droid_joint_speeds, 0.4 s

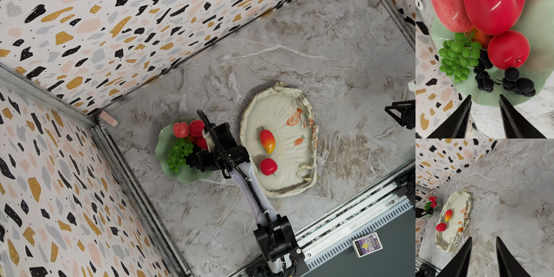R joints -4 49 38 -35 -24 20, 261 -260 172, 68 34 -64, -4 -86 -50, 38. L joints -6 114 90 -57 -26 16, 417 340 96, 19 40 -89, -29 -85 -44, 45. Camera 335 385 1430, 11 -7 -99, -50 -86 0

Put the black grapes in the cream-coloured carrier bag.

[0.00, 0.00, 0.00, 0.00, 0.00, 0.00, 0.58, 0.04, 0.03, -0.05, 0.09, 0.01, 0.04, 0.49]
